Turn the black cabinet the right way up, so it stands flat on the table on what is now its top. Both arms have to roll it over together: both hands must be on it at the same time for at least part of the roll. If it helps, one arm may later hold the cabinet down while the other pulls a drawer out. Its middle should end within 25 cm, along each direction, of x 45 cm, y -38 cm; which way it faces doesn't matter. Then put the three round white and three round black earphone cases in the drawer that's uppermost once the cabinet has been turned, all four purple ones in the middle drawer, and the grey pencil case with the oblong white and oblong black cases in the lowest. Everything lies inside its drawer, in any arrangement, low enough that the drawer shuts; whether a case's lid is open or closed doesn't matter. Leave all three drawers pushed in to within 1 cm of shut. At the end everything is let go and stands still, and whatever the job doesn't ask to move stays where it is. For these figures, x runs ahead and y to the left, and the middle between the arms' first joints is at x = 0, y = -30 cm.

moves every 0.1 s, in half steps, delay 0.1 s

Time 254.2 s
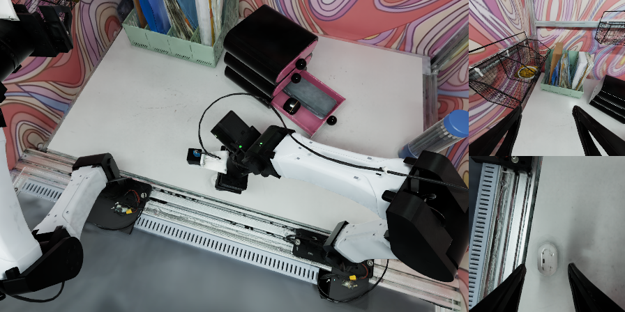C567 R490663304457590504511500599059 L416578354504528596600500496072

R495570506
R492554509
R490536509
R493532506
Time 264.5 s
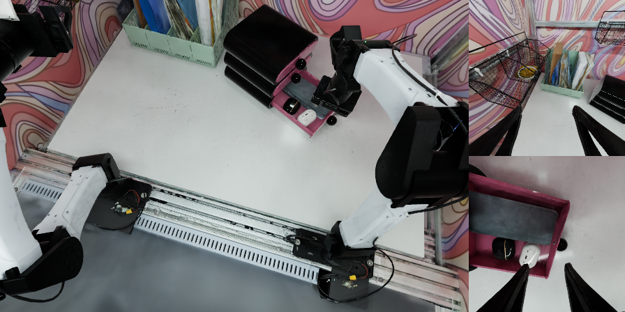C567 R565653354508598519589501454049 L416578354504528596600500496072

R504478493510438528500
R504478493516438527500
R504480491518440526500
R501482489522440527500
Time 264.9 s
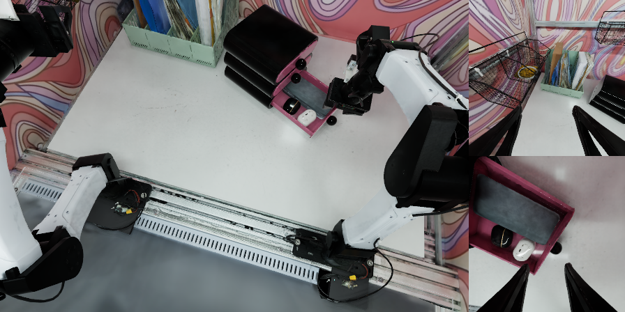C567 R570653353493598519597511478049 L416578354504528596600500496072

R500482494526440526500
R501482496532440524505
R499482498536442525505
R498484501540444524500
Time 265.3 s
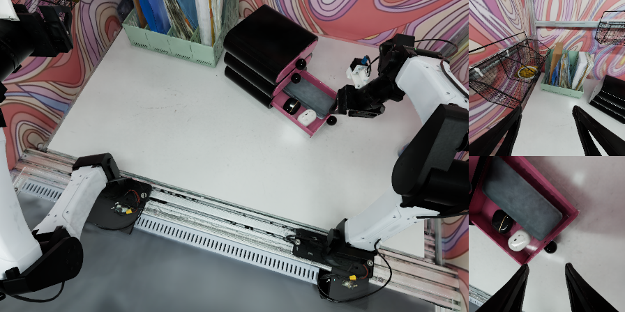C567 R574654351478595522598521503052 L416578354504528596600500496072

R496484501544444523500
R493488504547446520500
R491490505549448519500
R486496508553450516500
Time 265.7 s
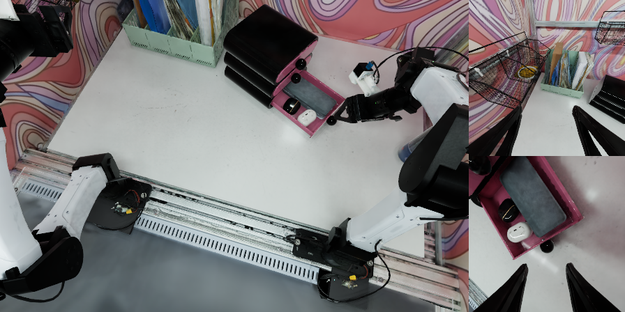C567 R577656349464589529591527531054 L416578354504528596600500496072

R482498511554452515500
R479502512556454515500
R479500514558456512500
R481504514560458512500
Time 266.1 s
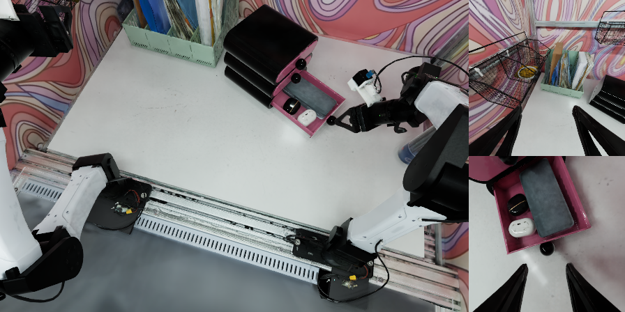C567 R577659349455581536583523551054 L416578354504528596600500496072

R481506514559460510500
R481514514557464510500
R481518514557468508500
R482530511544478508500
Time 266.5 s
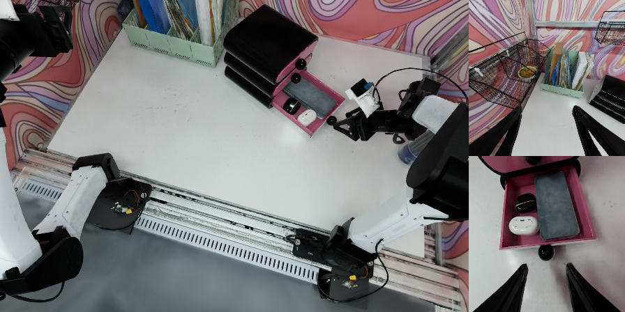C567 R577663349447572545573511568054 L416578354504528596600500496072

R486538510531484508500
R465522531529490514500
R444502550531494522500
R431484558533496528500
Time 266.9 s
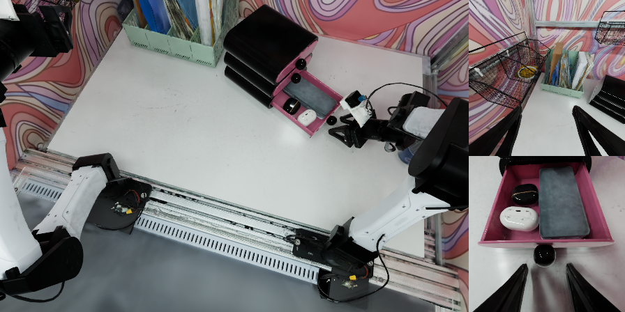C567 R576671351444566550568503573054 L416578354504528596600500496072

R421472565533496534500
R422470569534498538500
R425468564533498540500
R421464565535498542500
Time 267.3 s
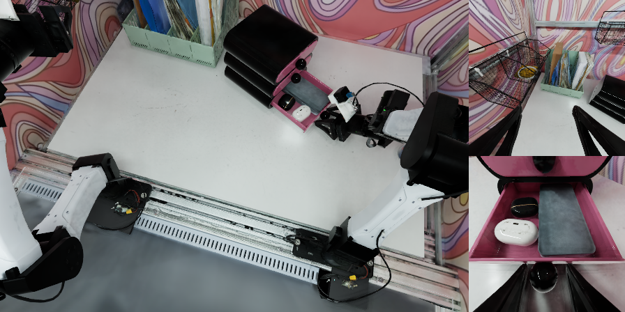C567 R564672361437552557568501573054 L416578354504528596600500496072

R421460565537496541500
R426456561536496539500
R431454556535494536500
R439454547532496532500
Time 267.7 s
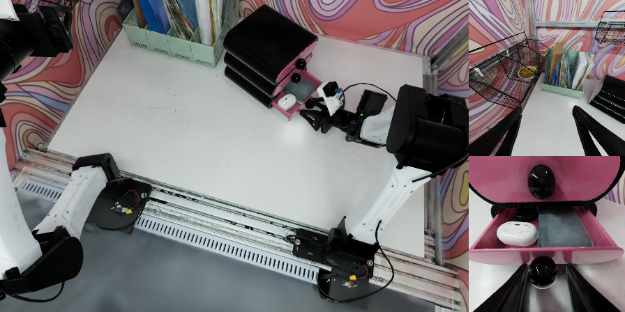C567 R555672370432537563569502573054 L416578354504528596600500496072

R447456538527494530500
R452462529522494527500
R459468522517494522500
R468472511513494517500
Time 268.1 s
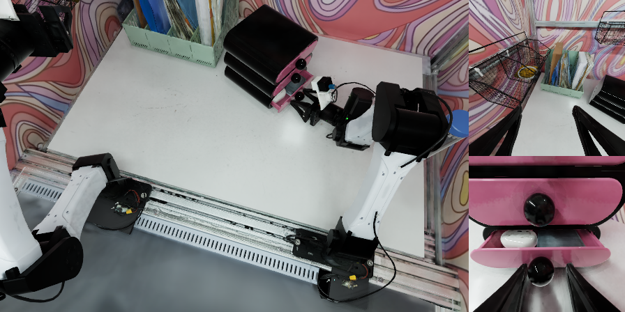C567 R549669377429521567569501573054 L416578354504528596600500496072

R474476510508494512500
R476480509507496508500
R476482509506496505500
R476484509505496503500
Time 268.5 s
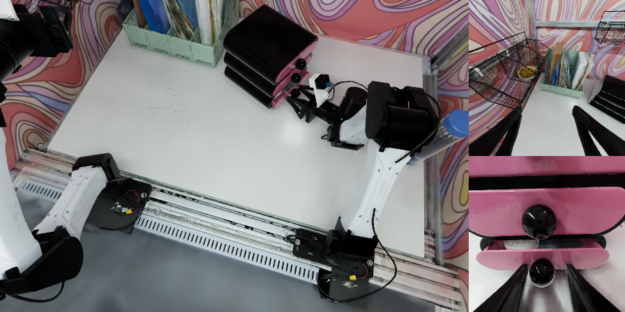C567 R546668379428516567568503573054 L416578354504528596600500496072

R476484509505496503500
R478486509505496503500
R483488505505496503500
R487490500503496503500
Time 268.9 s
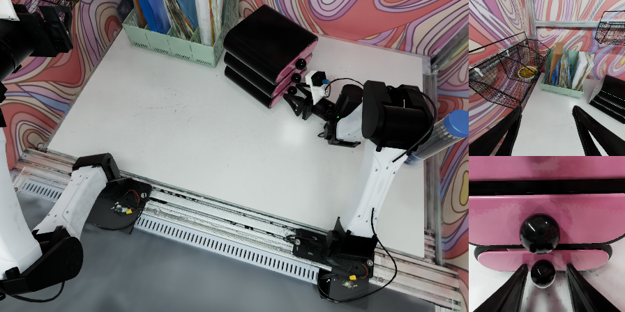C567 R543667381428516567568502573054 L416578354504528596600500496072

R491492496503496503500
R491492496503496503500
R491492496503494503500
R491490496505494503500
R491490496505494503500
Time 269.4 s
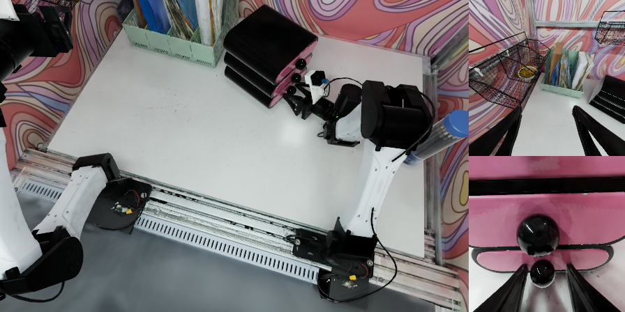C567 R543667382428516568569503573054 L416578354504528596600500496072

R493490496505494503500
R493490496504496501500
R493492496
R495494497
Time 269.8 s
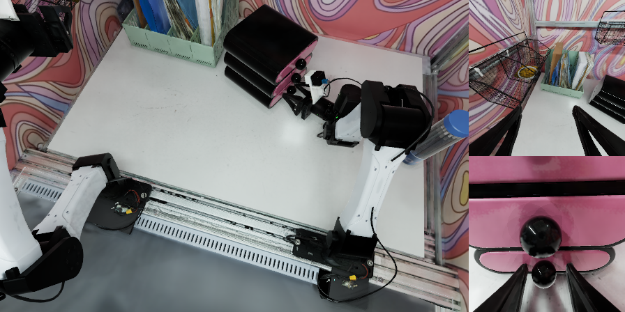C567 R542667381427514567568502573054 L416578354504528596600500496072

R495494497
R498496499
R498496499
R498496499
R498496499
R498496499
R498496499
R498496499
R498498499
R498498499
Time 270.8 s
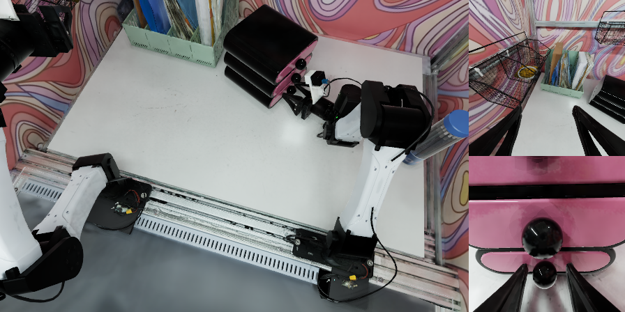C567 R542666381427514567568502574054 L416578354504528596600500496072

hold
R495498504
R490498507
R490498507
R490498507
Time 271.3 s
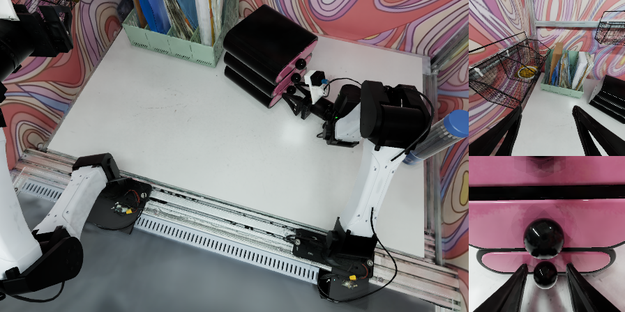C567 R542666381427513567567502574054 L416578354504528596600500496072

R517494487497500497508
R542492467492500494508
R561488453489500491500
R576458453482504480505
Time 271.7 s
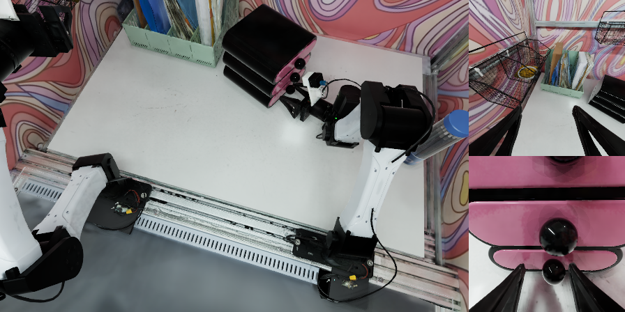C567 R541665378425515564565502576061 L416578354504528596600500496072

R582436453473504470505
R570420448463504465508
R564424442453502462506
R549476448452504472500
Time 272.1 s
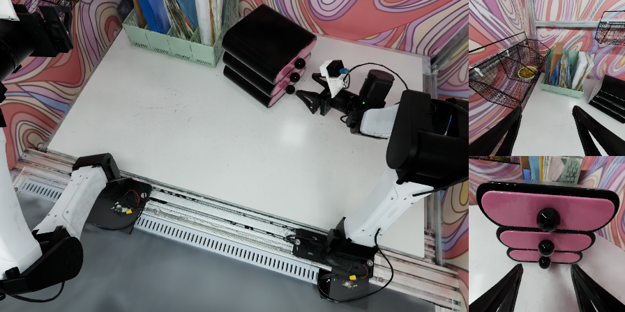C567 R551648374428526565566493575069 L416578354504528596600500496072

R538520453453506482500
R529542456460506491500
R522546469470506496500
R524530481480506497500
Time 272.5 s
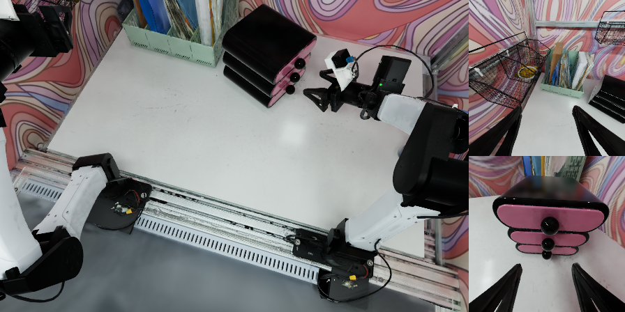C567 R553645369430540560564497576071 L416578354504528596600500496072

R524520489487508498500
R525516493489508497500
R522512496491506498500
R512506497493504498500
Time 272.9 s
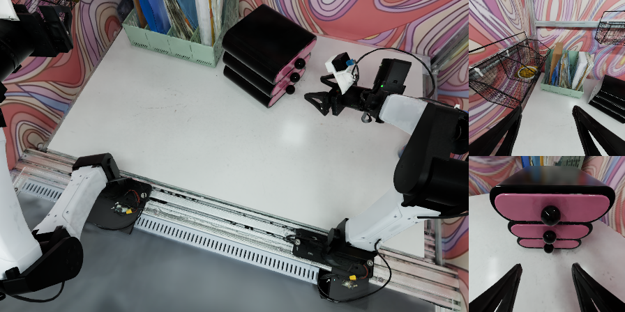C567 R555648368432544559566501575071 L416578354504528596600500496072

R504502501
hold
R501496502
R501496502
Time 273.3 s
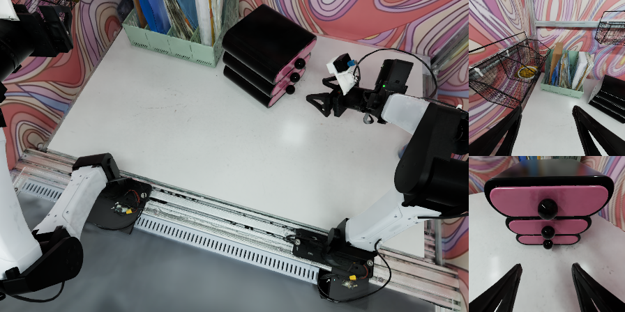C567 R556648367433546559567502574071 L416578354504528596600500496072

hold
hold
hold
hold
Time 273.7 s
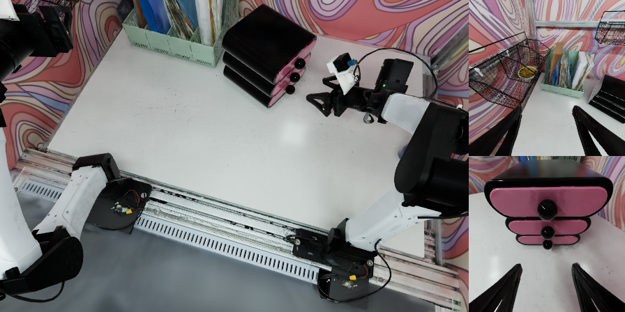C567 R556648367433546559567502574071 L416578354504528596600500496072

hold
hold
hold
hold
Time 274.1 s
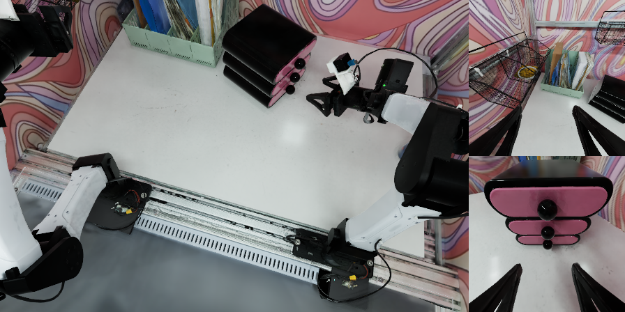C567 R556648367433546559567502574071 L416578354504528596600500496072

hold
hold
hold
hold
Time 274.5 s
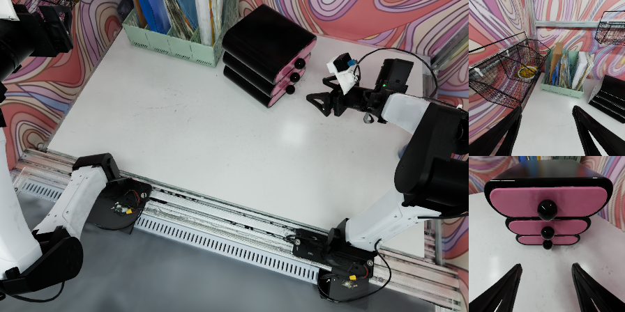C567 R556648367433546559567502574071 L416578354504528596600500496072

done
